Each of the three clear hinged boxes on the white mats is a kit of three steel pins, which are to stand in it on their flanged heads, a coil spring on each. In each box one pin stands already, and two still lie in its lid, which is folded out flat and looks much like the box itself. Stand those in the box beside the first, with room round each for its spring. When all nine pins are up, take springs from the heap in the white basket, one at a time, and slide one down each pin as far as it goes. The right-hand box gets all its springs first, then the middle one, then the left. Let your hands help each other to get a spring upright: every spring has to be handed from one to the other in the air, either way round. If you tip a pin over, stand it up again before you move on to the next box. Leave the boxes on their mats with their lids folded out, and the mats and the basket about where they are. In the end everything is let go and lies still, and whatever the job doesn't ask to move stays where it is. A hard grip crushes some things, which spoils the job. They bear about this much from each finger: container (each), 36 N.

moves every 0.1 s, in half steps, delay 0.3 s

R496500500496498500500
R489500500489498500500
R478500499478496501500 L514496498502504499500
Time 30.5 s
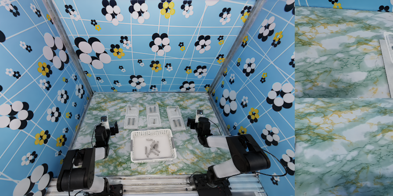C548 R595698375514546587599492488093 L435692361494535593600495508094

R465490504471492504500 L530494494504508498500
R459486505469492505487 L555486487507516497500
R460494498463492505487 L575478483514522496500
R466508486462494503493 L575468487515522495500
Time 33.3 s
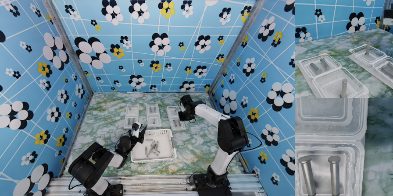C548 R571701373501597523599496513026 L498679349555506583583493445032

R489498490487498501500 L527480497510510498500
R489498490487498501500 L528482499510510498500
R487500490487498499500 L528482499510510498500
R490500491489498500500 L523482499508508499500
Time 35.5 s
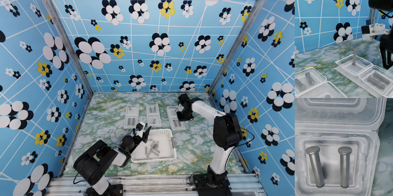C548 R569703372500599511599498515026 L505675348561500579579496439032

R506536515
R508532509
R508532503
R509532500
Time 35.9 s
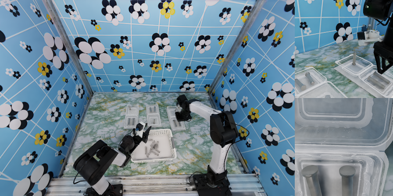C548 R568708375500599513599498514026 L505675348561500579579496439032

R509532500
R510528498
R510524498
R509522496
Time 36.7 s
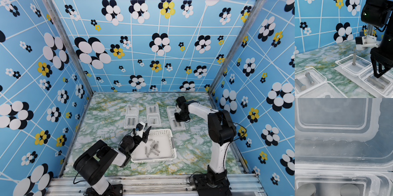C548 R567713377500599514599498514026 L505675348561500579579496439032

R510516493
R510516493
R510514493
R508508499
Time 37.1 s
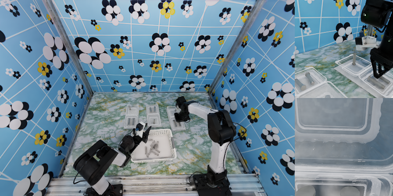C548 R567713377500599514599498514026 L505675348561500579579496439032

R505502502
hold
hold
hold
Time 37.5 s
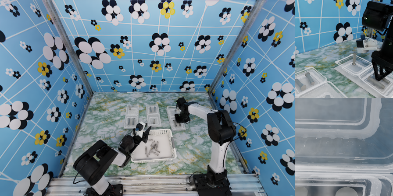C548 R568715376500599513599498513026 L505675348561500579579496439032

hold
R499500498500500500474
R499500498500500500474
R499500498500500500490
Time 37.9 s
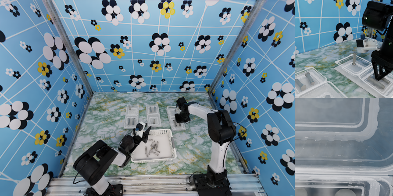C548 R568715376500599513599498513026 L505675348561500579579496439032

R499500498500500500490
R499500498500500500490
R500492500
R499486503503500501490
R499466507508500503490
R496446511515500504490
R496418515523500508490
R494390520530500509490
R492398523528500510490
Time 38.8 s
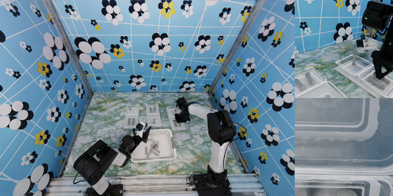C548 R568715376500599513599498513011 L505675348561500579579496439032

R487398521524504511490
R483400516519506514490
R486418513516506511490
R474418509507512517490
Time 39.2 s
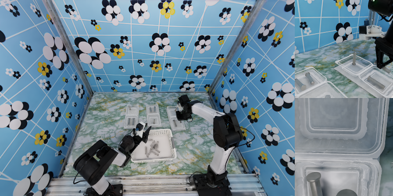C548 R568704378497597523599500513011 L505676348561500579579496439032

R462426503496516521490
R450434495483522527490
R441448489473524529490
R438470477463526531490
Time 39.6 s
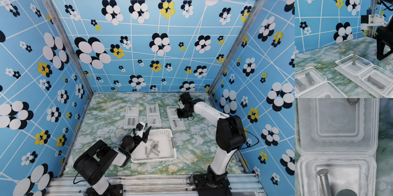C548 R566696379493596526600505507011 L505676348561500579579496439032

R440480467458528529490
R441476464456528530490
R440470467459528531490
R438466468460528533490
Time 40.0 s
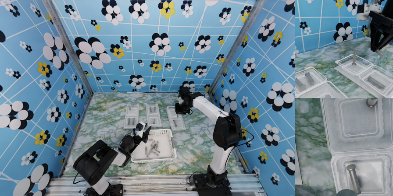C548 R559690379484597518598517496011 L505676348561500579579496439032

R437468466457530532490
R436468467457530532490
R436466467457528532490
R436464467457528532490
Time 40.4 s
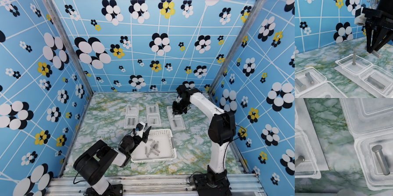C548 R551688376470595502592529475011 L505676348561500579579496439032

R436462469457528532490
R436462469457528532490
R435462469457528532490
R435460469458528533490
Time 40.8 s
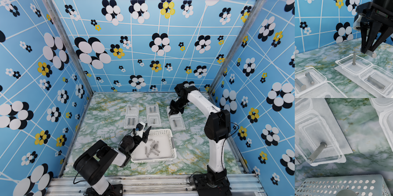C548 R544685374458590491584535458011 L505676348561500579579496439032

R433460472458528533490
R435458476458528533490 L506494508
R434460478458528533490 L512490519
R440466482463524531490 L520486526
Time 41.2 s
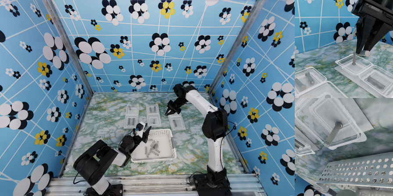C548 R536683371445581482572535440011 L505676348561500579579496439032

R449472483470520526490 L521490528
R459474485476516521490 L519496524
R465470489482512519490 L515500520
R470466491488508518490 L513500514
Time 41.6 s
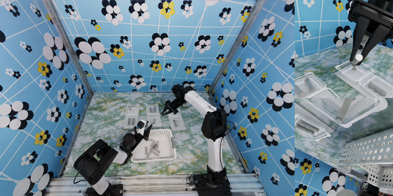C548 R528679369432570477558531425011 L507673351561498579579496439032

R474464491494506516490 L510502513
R478466490495504513490 L510500513496500500500
R478462490495504513490 L510500513
R478458490497502514490 L510498513
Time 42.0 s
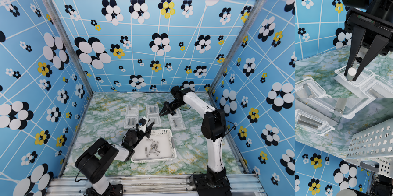C548 R525680368426563475550526418011 L510672355561499579579496439032

R482460488499502513490 L508500508
R484462487500500511490 L504502505
R486458488502498510490 L501504502
R487454490505498511490
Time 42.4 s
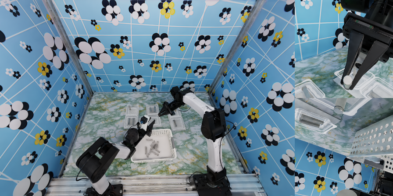C548 R523680368424561475547524415011 L511671357562500579579496439032

R490454491505498511490
R490456491506498508490
R490460491506498508490
R493470494504498505490
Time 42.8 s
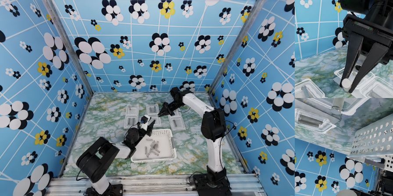C548 R523681367424560474547523415011 L511671357562500579579496439032

R495484498
hold
hold
hold
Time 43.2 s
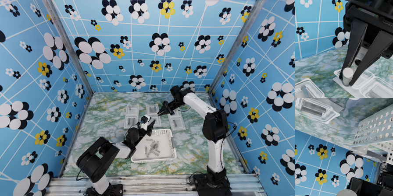C548 R521675366422557475547527416011 L511671357562500579579495439032

R501504502
R503504501
R502506499
R502506499
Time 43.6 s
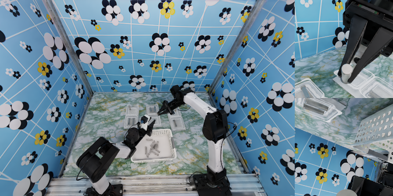C548 R521675367422557476546528416011 L511671357561500579579495439032

R503508501
R503506501
R501506502
R501506502
R501506502
R501506502
R501506502
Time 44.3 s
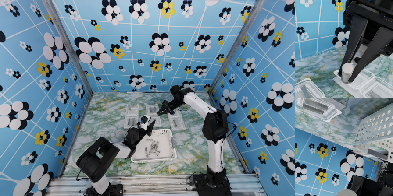C548 R521674366422557475547527416011 L511671357561500579579495439032

R501506502
R501506502
R501506502
R501506502 L507498506
R501506502 L512496512
L520494522
L526496524
L527498521501500502500
L516502513
L513502510
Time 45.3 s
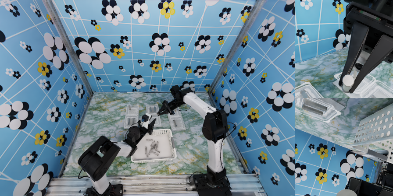C548 R521675366422557475547527416011 L513670360561499579579495439032

L510500509
L511496510
L510498509
L509498507
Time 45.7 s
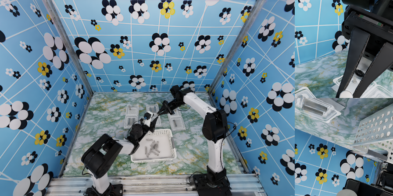C548 R521675366422558475547527416011 L516669363561499579579495439032

L509498507
L509498505
L508500503
L504504500
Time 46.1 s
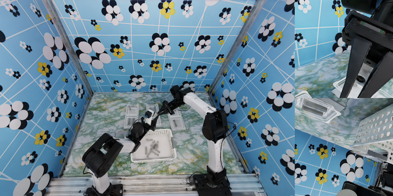C548 R521675366422558475547527416011 L517668365561499579579495439032

L504506498
L504506498
L504504498
L504502498
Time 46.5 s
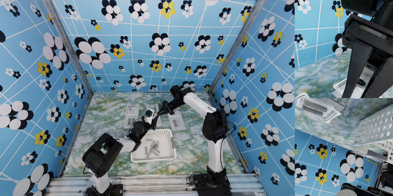C548 R521675366422558475547527416011 L518667365561499579579495439032

hold
hold
hold
L500498500502500499469
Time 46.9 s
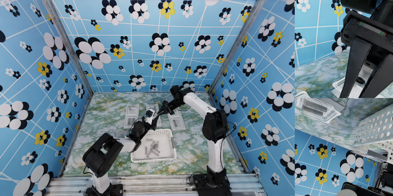C548 R521675366422558475547527416011 L518668365561500579579495439032

L500498500500500500469
L500500500500500500488
L500500500500500500491
L498498501500500500491
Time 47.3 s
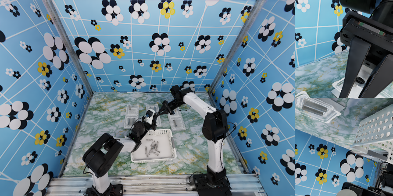C548 R521675366422558475547527416011 L519668365561500579579495439011

L498498501500500500491
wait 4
R500500500500500500514
R502500499500500500512
R503500501500500500519
R505500502500500500509 L500496500
R512494503500500500505 L500494500
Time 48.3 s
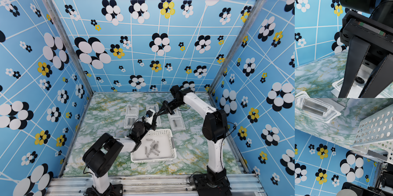C548 R521675366422558475547527416022 L519669365561501579579495439010

R518486507 L500494500
R537478510504500500500 L500494500
R551470513508498499500 L500494500
R570480505517492495500 L507498506499500503491
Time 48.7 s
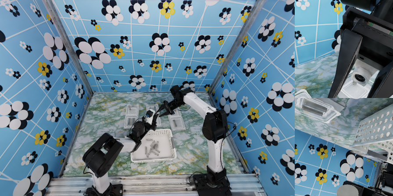C548 R522675366422558475547526415031 L519669365561501579579495439010

R580490498524486490500 L514502513495500504491
R587506489532480484500 L530514529488500512491
R591512483538476481500 L541532539479500518491
R574506479534478483500 L538548533476500521491
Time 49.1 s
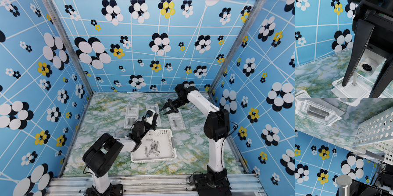C548 R532674369423560478547529416031 L519667366561500579579496439011

R576502480539476483493 L543568538468500527491
R580502483543476484493 L547580543462500534491
R570500485538478486500 L541572539465500530491
R573502492541478484500 L540576537463502531491
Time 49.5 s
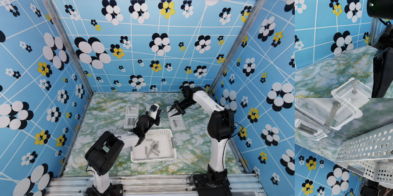C548 R544679368431569480556534425028 L526666373561508579579496439011

R573504497543476484500 L543586538460502535491
R560502493538478486500 L537580534463500531491
R563500499540480487500 L539582531462500532491
R557498501538480488500 L535584526462500534491
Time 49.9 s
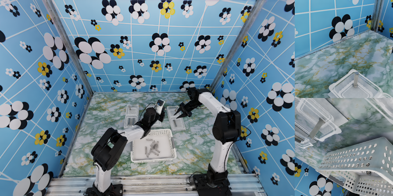C548 R554682366437576483564538433024 L533669380560522577579497439011

R552498499536482489500 L534578529465500530491
R543494503532484488500 L526578519467500530491
R532490504526486491500 L516576513468500527491
R524488505524488494500 L514568507472500525491
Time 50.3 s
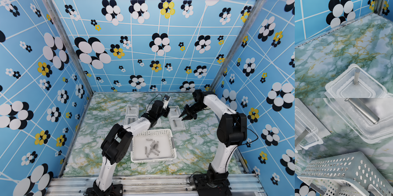C548 R563686365442581488571542443024 L541673389557537573579498439011

R520488502520490496500 L511562504475500522491
R518486501518492497500 L508558499477500518491
R514482503516494497500 L506554498481500517491
R512482503516494497500 L505550496483500516491
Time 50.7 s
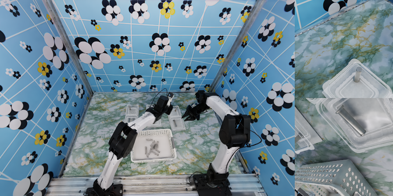C548 R568687365446584492575544450024 L545677394553549569579499439011

R513482501515494495500 L506546499484500513491
R515484500515494495500 L507544501486502513491
R513482501515494495500 L506544499486502513491
R512482502514496498500 L502542495487500510491
